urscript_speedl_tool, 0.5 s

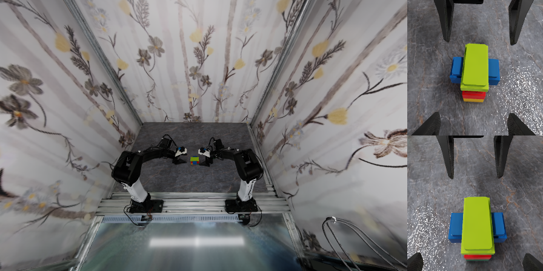R -15 825 435, -86 51 -2, -1 2 100, 90. L -136 819 436, 83 56 3, 5 -2 -100, 62. Camera 900, 1 78 63, 100 -1 0

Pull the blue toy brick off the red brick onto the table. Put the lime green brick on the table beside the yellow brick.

speedl(in_tool([0.000, -0.001, 0.000, 0.00, 0.01, 0.00]), a=5) # right
rq_move(13) # right
speedl(in_tool([0.001, 0.000, 0.001, 0.00, 0.00, -0.01]), a=5) # left
rq_move(89) # left
